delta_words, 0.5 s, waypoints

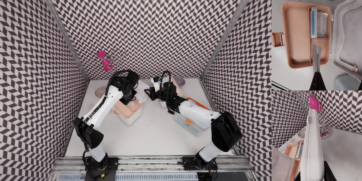R 57 639 516, -73 29 62, 69 31 66, 24. L -68 625 436, -1 94 35, 68 -25 69, 1. Camera 878, -3 78 63, 100 3 0

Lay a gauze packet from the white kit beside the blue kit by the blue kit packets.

R right 0 close 5 L left 45 down 3 near 24 tipnear 1 cw 8 tipleft 3 close 1
